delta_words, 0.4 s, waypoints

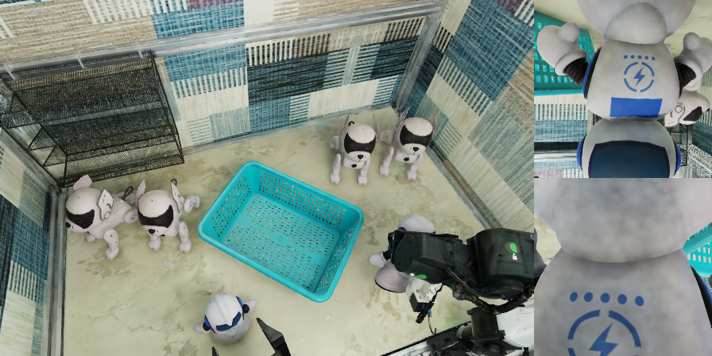R 298 625 281, -4 74 68, -100 -9 4, 74. L -48 677 102, -46 39 79, -85 4 -52, 91. Camera 823, 0 82 57, 100 -1 0

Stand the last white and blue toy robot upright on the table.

R right 15 down 39 away 12 tipaway 25 ccw 2 tipright 3 close 40 L right 0 tipleft 1 open 1
